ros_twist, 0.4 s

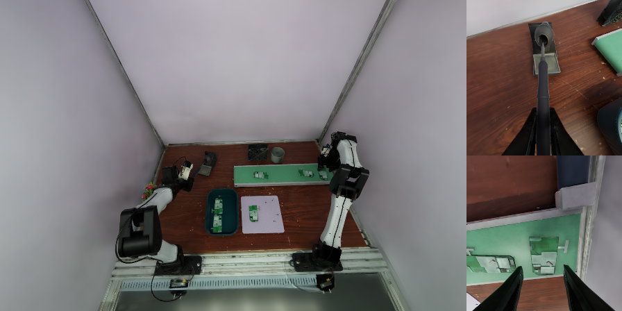R 452 -484 68, 0 1 -100, -16 -99 -1, 55. L 394 290 100, 66 -25 -70, -38 -93 -2, 16. Camera -106 35 898, 64 1 -77, -2 -100 -3

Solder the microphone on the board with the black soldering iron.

right_twist: {linear: {x: 0.000, y: 0.000, z: 0.000}, angular: {x: 0.00, y: 0.00, z: 0.00}}
right_gripper: {position: 0.056}
left_twist: {linear: {x: 0.073, y: -0.022, z: -0.014}, angular: {x: -0.01, y: 0.03, z: -0.08}}
left_gripper: {position: 0.000}
